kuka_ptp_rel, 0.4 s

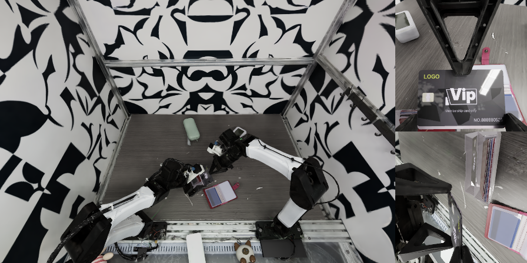R joints 36 99 76 -54 -40 20, 222 -4 155, -24 62 -74, 28 -69 -67, 1. L joints -37 63 23 10 25 17, 202 51 129, 33 -81 -49, -93 -36 -3, 85. Camera -122 64 896, 62 0 -78, 0 -100 0

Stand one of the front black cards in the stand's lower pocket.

R: PTP_REL {A1 -0.48, A2 0.66, A3 0.81, A4 -1.18, A5 0.23, A6 -0.54}
R: GRIP(0.0)
L: PTP_REL {A1 0.30, A2 0.14, A3 -0.02, A4 -0.29, A5 0.15, A6 0.35}
L: GRIP(85.7)
